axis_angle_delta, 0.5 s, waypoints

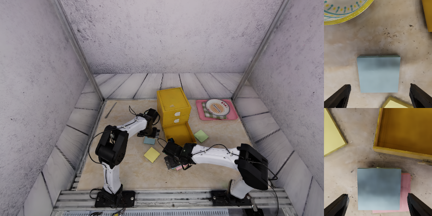R 192 -21 61, 30 11 -95, 38 -93 1, 86. L 357 140 49, 18 -3 -98, -17 -98 0, 86. Camera -124 61 884, 66 -1 -75, -1 -100 0

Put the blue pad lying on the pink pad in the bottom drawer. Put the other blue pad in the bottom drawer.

right position: -0.1 -0.2 -2.5; rotation: -0.19 0.58 -0.79 0.2
left position: -0.2 0.0 -3.2; rotation: 0.55 0.82 -0.18 1.4; gripper: 8.7
